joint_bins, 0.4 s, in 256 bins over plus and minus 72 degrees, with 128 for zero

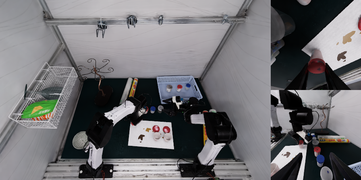R joints 1 108 43 60 -77 -6, 367 -134 157, 21 98 -2, 98 -21 0, 68. L joints -39 113 89 -66 0 10, 289 74 64, -2 1 -100, -75 -66 1, 41. Camera -83 62 905, 62 0 -78, -1 -100 -1

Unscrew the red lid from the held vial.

152 149 139 159 138 146 204 137 119 142 117 138 148 93
